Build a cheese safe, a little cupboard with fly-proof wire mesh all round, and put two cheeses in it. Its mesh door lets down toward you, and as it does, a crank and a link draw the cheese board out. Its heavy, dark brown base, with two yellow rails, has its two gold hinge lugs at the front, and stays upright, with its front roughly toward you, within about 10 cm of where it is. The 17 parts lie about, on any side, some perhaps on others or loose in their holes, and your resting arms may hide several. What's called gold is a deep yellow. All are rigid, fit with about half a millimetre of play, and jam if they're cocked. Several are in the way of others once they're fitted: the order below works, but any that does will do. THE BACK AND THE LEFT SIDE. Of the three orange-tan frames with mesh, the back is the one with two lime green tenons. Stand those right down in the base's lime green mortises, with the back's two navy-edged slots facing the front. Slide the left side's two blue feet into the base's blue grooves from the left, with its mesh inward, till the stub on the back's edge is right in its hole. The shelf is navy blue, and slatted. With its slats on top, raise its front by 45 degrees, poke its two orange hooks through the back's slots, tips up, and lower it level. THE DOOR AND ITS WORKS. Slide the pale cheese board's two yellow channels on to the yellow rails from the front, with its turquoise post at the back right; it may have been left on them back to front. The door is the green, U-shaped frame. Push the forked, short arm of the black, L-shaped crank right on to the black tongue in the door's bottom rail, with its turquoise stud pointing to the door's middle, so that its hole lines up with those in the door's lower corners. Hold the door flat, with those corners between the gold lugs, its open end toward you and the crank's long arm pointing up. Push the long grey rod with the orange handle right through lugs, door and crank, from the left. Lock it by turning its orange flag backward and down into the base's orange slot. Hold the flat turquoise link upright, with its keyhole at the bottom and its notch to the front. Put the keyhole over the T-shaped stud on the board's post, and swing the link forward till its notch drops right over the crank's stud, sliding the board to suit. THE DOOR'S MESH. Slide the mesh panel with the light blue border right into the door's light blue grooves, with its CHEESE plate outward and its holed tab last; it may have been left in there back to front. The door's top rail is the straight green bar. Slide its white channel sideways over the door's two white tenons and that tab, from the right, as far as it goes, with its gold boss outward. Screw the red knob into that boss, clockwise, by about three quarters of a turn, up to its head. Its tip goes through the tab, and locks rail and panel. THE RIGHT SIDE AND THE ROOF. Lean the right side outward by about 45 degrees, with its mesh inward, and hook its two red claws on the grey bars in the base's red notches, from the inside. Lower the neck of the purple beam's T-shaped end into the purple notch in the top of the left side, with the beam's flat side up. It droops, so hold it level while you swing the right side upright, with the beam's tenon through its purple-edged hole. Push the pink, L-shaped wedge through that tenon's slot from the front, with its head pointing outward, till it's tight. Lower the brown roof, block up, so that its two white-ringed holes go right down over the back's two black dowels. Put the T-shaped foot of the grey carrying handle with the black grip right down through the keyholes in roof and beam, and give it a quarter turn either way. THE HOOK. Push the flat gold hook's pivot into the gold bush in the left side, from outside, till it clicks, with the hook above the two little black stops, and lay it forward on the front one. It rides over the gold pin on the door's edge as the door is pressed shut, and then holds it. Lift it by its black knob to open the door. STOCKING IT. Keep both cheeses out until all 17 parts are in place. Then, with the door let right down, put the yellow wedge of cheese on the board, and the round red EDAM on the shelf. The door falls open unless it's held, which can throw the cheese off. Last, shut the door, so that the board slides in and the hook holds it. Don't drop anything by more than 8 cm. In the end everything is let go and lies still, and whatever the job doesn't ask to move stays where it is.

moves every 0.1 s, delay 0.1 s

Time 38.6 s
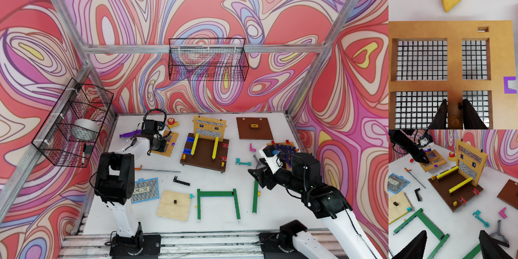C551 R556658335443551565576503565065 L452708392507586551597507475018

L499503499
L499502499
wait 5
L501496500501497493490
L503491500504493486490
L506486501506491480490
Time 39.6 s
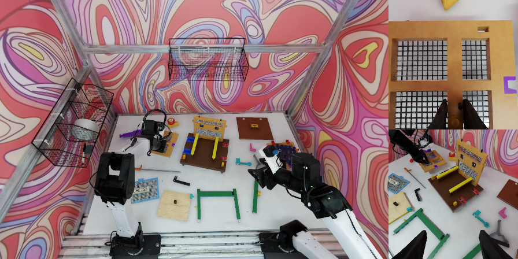C551 R556658335444551565576503565065 L452708391508586551597506475018

L508479503508490476490
L511472507510491474490
L514470509510491472490
L516471508510492471490
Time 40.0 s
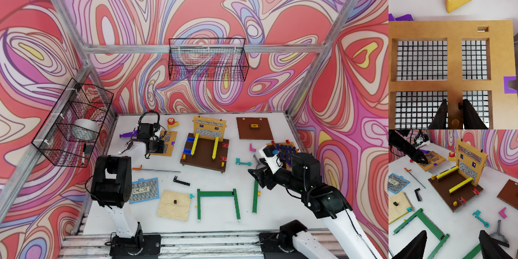C551 R556658335444551565576503565065 L453707390518581555598489485018

L516473507509493471490
L516473506508495470490
L516472507508496470490
L516470508508497469490
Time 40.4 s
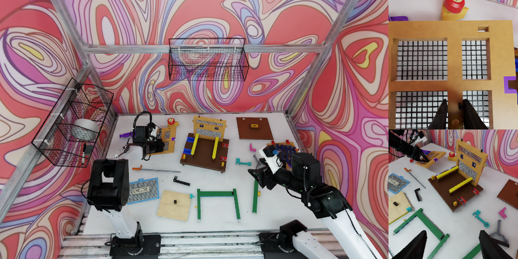C551 R556658335444551565576503565066 L456703391533571562593463493018

L517469507508498469490
L518468506508499469490
L517467506507500469490
L517466505507502469490
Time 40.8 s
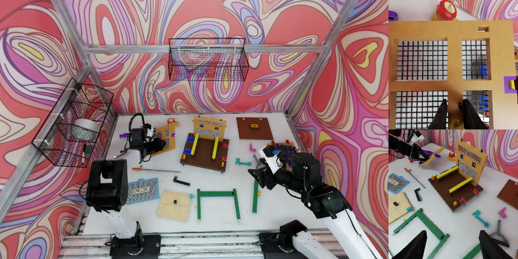C551 R556658335444551565576503565066 L458701391545561566582443497018

L517466505507504469490
L517469504505506469490
L518472503504508469490
L518477502501510470490
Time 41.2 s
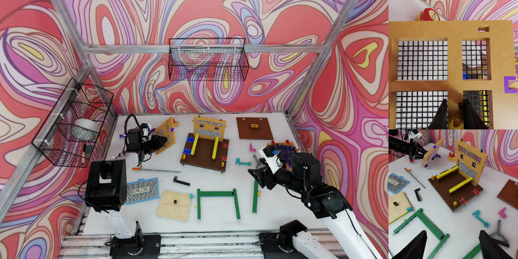C551 R556658335444551565576503565066 L461694393558543569564423495018

L517482499500511470490
L517483497498513471490
L517481496498515472490
L517481495497517474490
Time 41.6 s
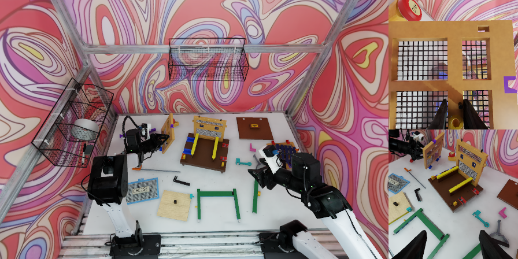C551 R556658335444551565576503565066 L465691394572527564540409493018

L517479495497519475490
L516479496497520478490
L514478498498520480490
L510480497499517485490
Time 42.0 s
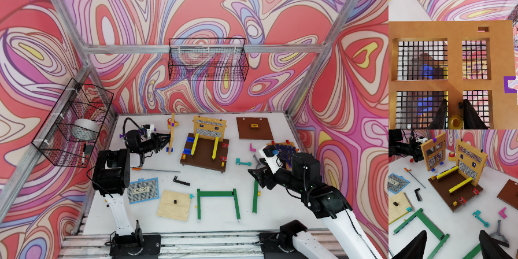C551 R556658335444551565576503565066 L469688393585511551515401496018

L510484496498517489490
L510488494497517491490
L510491496496517492490
L509496495496515494490
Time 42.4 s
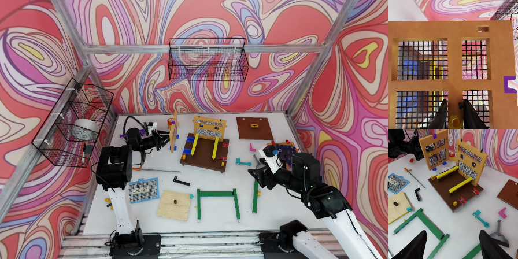C551 R556658335444551565576503565066 L472685393591503541505400497018

L506499495497511496490
L504499496499507498490
L502498498500505499490
L501499499500503499490
